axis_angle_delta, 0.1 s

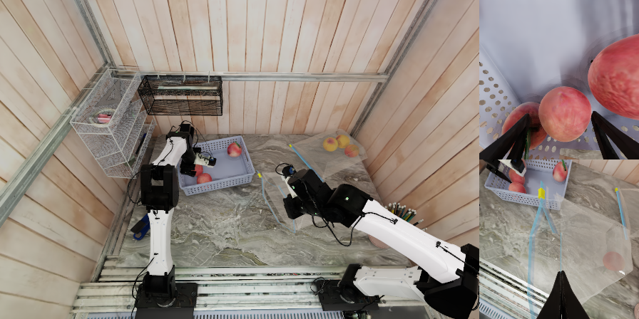R 234 -105 235, 53 23 -82, 41 -91 1, 1. L 517 265 58, 21 -8 -97, -96 15 -22, 88. Camera -117 72 882, 63 -2 -77, -2 -100 1

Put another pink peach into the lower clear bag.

right rotation: 0.77 -0.63 -0.01 0.1; gripper: 0.0
left position: 0.0 0.0 -1.1; rotation: 0.66 0.75 0.00 1.8; gripper: 8.9
